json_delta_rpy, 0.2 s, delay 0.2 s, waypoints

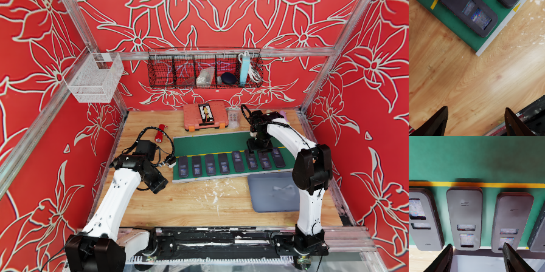R 383 -178 90, -1 0 -100, 11 -99 -1, 61. L 221 272 140, 20 -8 -98, -71 -70 -9, 66. Camera -99 63 864, 61 2 -79, 0 -100 -2

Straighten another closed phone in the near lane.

{"right": {"position": {"x": -0.8, "y": 17.0, "z": -2.4}, "rotation": {"roll": -0.5, "pitch": -0.3, "yaw": -0.6}, "grip": 0.66}, "left": {"position": {"x": -0.3, "y": 0.5, "z": 0.0}, "rotation": {"roll": 0.2, "pitch": 0.3, "yaw": -0.4}, "grip": 0.72}}
